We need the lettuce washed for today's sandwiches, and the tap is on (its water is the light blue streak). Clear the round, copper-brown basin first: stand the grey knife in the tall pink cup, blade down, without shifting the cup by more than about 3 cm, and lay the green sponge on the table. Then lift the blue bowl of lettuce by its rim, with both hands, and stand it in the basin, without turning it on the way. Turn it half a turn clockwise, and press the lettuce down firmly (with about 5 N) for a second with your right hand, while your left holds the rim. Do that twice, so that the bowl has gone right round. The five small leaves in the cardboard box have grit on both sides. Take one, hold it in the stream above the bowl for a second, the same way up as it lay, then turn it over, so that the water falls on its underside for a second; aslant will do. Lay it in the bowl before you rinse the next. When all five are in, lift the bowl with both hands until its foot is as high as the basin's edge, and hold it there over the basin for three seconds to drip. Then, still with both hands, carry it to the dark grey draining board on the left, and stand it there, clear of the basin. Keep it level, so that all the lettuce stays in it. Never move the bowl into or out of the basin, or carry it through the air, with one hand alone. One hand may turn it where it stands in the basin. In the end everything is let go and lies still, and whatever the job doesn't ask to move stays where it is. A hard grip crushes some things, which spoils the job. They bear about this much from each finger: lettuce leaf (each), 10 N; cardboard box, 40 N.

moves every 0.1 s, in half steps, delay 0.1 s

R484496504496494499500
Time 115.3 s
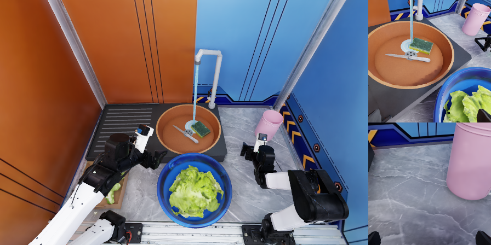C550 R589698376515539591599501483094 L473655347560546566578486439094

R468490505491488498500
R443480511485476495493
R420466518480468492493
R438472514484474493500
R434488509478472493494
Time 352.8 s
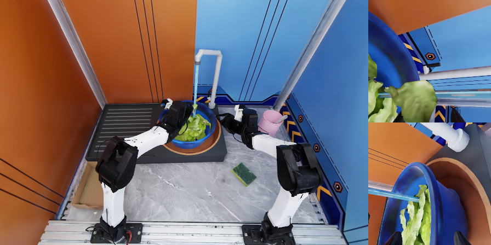C550 R545680405444536575558582504051 L506664412533532589542411516043

L466502475485504553500
L465504473483506553500
L466508475483506553500
L466514475481508553500
L466528475477510554500
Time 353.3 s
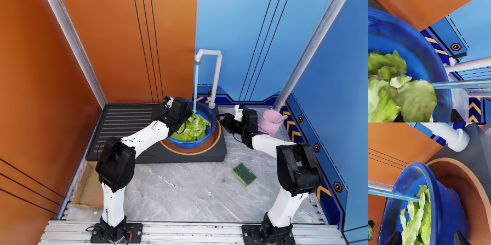C550 R545680405444536575558582504051 L503668409527551582566429523043

L466544477475510555500
L466558477472512558500
L464564475470512558500
L463560473470514558500
L461552474472516556500
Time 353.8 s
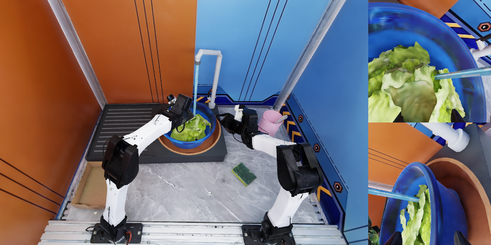C550 R545680405444536575558582504051 L502674406518569570585454525043

L461558474473516553500
L461568474473516551500
L467576479480512539500
L470580484488506529500
L474552492496502519500
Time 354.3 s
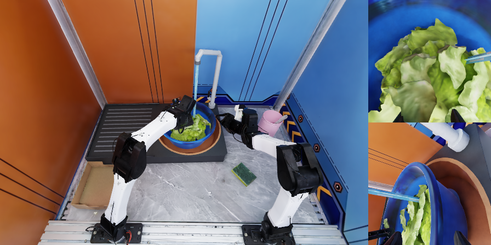C550 R545680405444536575558582504051 L499686402507583556596478520043

L479530497501500514500
L485508505507498511527
L485502505506498509527
L482504504504498509515
L482506502504498509500
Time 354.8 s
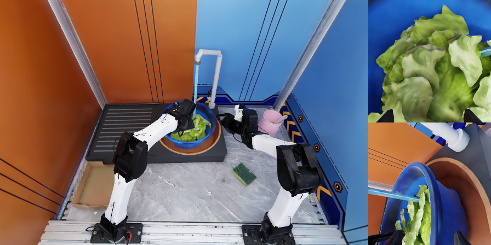C550 R545680405444536575558582504051 L498691401505584554597482519069

L482504502504498509500
L486500501503498505500
L493462495
L498430490
L492404483
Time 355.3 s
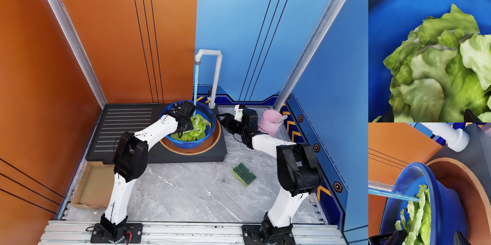C550 R545680405444536575558582504051 L496692401500584554597487520069

L487380480506500499500
L482386475
L454412476511502502490
L430442481513502503490
L418468484515504505494
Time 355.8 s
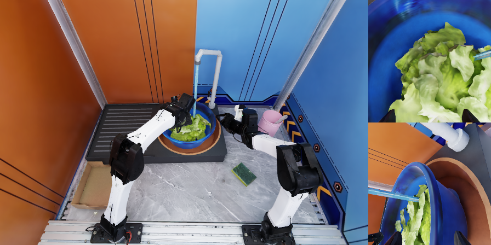C550 R545680405444536575558582504051 L493679399500583557598488518063

L414474501519502504495
L423476511521502503495
L438472514523502501500
L454468514522504499500
L462466513520504500500
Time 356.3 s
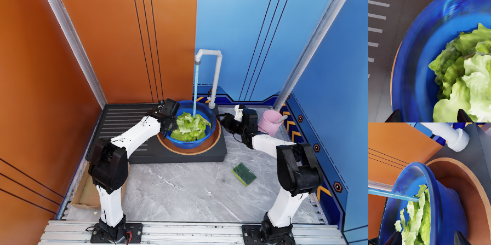C550 R545680405444536575558581504051 L477681396495579560598493517056

L470466511518502498500
L474468510516502498500
L477470509514502497500
L479472507514500497500
L480472504514500497500
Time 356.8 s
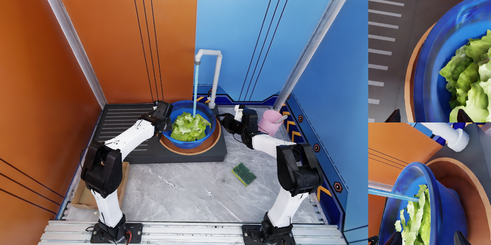C550 R545680405444536575558581504051 L471681397494576565599494515056

L480472504513500495500
L480472504511500495500
L485470507511500495500
L493470506509500496500
L498470502509500494500
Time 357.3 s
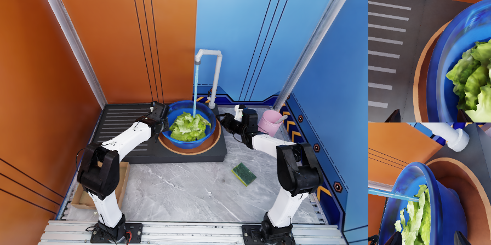C550 R545680405444536575558581504051 L467682397493574567599495515056

L498472502507500494500
L498472500507500494500
L498472500507500494500
L498474500505500495500
L500484502
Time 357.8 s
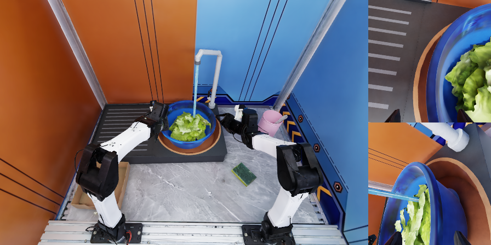C550 R545680405444536575558581504051 L467679397494572569599493515056

hold
L504502501
L504502501
hold
hold
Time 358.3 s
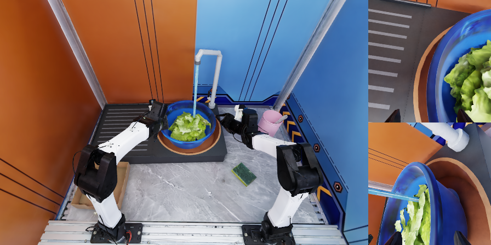C550 R545680405444536575558581504051 L467678397495572570599492515056

hold
hold
hold
R491514514 L499518515
R480526529 L500538529
R473530543 L499554539
